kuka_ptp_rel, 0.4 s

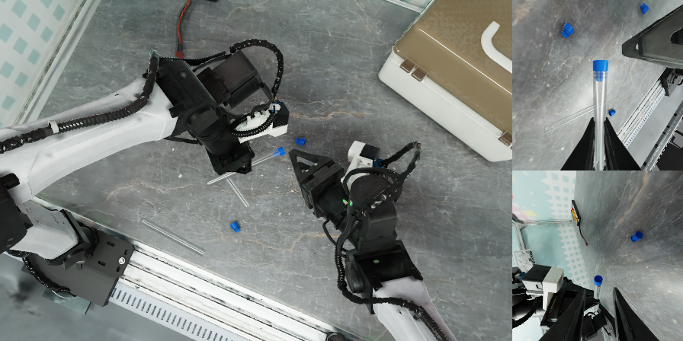R joints 35 87 34 22 -22 81, 296 -27 117, 46 75 -47, -29 -38 -88, 34. L joints -31 101 73 -55 28 9, 255 63 101, -16 -46 -88, -62 -65 45, 13. Camera 155 -5 751, 15 7 -99, 39 -92 0

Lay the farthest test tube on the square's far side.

R: PTP_REL {A1 -8.51, A2 1.95, A3 11.34, A4 -30.95, A5 -6.62, A6 -21.81}
L: PTP_REL {A1 -0.49, A2 12.95, A3 17.66, A4 -6.64, A5 -6.08, A6 11.26}
L: GRIP(0.0)
